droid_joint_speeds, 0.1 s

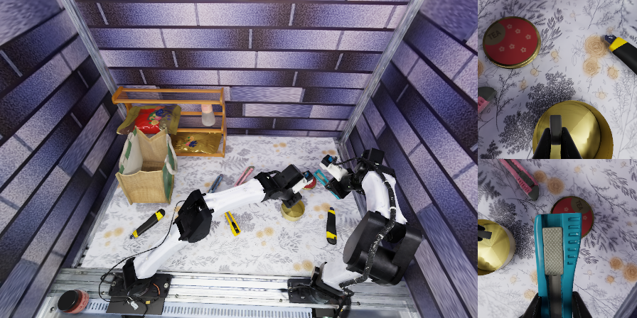R joints -24 88 71 -54 -25 -62, 334 -377 154, 44 26 -86, 64 -76 10, 26. L joints -60 145 134 -39 1 0, 320 -253 89, 30 -56 -78, -88 -48 0, 10. Camera -115 -42 849, 63 3 -77, 3 -100 0

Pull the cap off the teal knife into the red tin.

[0.00, 0.00, 0.00, 0.00, 0.00, 0.00, 1.00, -0.01, 0.03, -0.19, 0.21, -0.01, 0.00, 1.00]
